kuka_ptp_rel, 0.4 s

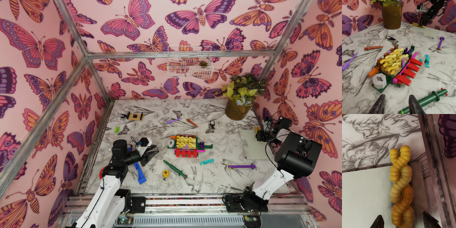R joints -34 106 62 -19 -11 -23, 367 -511 39, 49 -8 -87, -16 -99 0, 44. L joints -5 44 20 -5 53 22, 220 150 180, 47 -84 -28, -87 -49 2, 32. Camera -120 61 885, 63 1 -78, -1 -100 -2

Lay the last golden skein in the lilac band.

R: PTP_REL {A1 -0.06, A2 0.17, A3 -0.10, A4 0.23, A5 -0.03, A6 -0.06}
R: GRIP(44.6)
L: GRIP(31.3)
